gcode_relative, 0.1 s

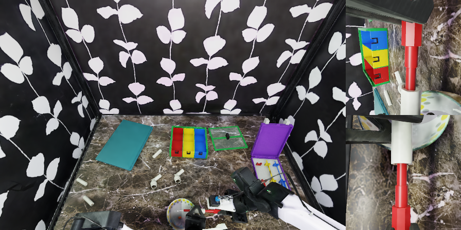R 139 -112 102, 0 54 -84, 100 0 0, 14. L 131 -20 112, 84 -20 -50, -51 3 -86, 36. Camera -60 57 836, 70 2 -72, 2 -100 -1

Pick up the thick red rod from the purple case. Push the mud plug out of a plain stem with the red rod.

T1 G91 G1 X0.0 Y0.0 Z0.0 A0.0 B0.0 C0.0 S0.0
T2 G91 G1 X-9.8 Y7.0 Z4.5 A-0.1 B0.1 C0.9 S36.5
